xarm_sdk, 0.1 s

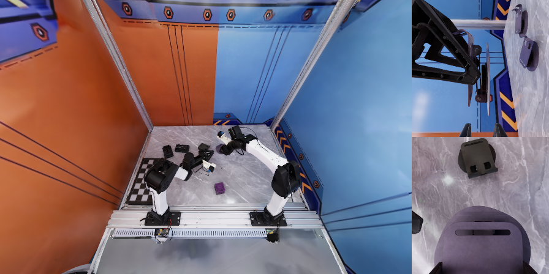R 392 -65 162, 36 41 -84, 73 -68 -1, 59. L 368 16 146, 56 -83 -2, -2 1 -100, 19. Camera -114 55 885, 64 0 -76, 0 -100 0
right.set_servo_cartesian([392.1, -65.5, 161.6, -179.0, -33.2, 46.5])
right.set_gripper_position(534)
left.set_servo_cartesian([367.6, 15.6, 146.5, -90.9, -0.6, -145.7])
left.set_gripper_position(169)

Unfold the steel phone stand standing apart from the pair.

right.set_servo_cartesian([391.8, -63.4, 171.4, -179.5, -34.3, 47.0])
right.set_gripper_position(386)
left.set_servo_cartesian([367.5, 15.6, 146.6, -90.9, -0.4, -145.7])
left.set_gripper_position(165)
